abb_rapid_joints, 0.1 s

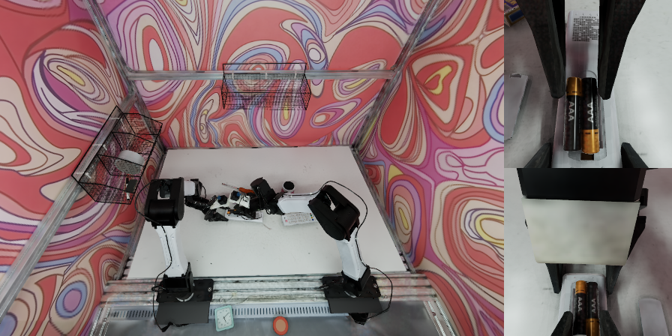R joints 46 121 71 8 -32 -25, 305 126 55, 8 82 -57, 100 -10 0, 19. L joints 0 119 64 -45 53 103, 306 174 16, -10 -81 -58, -99 11 2, 50. Camera -141 57 891, 64 -1 -77, -2 -100 -1
T_ROB_R: MoveAbsJ [45.6,121.2,70.6,7.9,-31.9,-25.3], vmax, fine, tool0;
T_ROB_R: g_MoveTo 19.0;
T_ROB_L: MoveAbsJ [0.5,119.5,63.5,-45.3,53.4,102.8], vmax, fine, tool0;
T_ROB_L: g_MoveTo 50.1;

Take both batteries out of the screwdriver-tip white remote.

T_ROB_R: MoveAbsJ [45.4,117.8,71.9,10.7,-33.1,-26.0], vmax, fine, tool0;
T_ROB_R: g_MoveTo 16.5;
T_ROB_L: MoveAbsJ [1.2,118.9,62.8,-44.6,52.9,102.5], vmax, fine, tool0;
T_ROB_L: g_MoveTo 9.3;
